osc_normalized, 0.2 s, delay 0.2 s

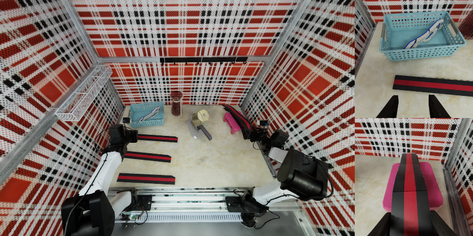R 412 -429 134, 92 21 -32, 21 -98 -4, 50. L 360 349 167, 81 1 -59, 2 -100 1, 40. Camera -43 58 798, 64 1 -77, 1 -100 0

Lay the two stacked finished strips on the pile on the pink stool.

[-0.037, -0.010, -0.053, 0.003, 0.013, -0.003, 0.18, 0.000, 0.000, 0.000, 0.000, 0.000, 0.000, 0.08]
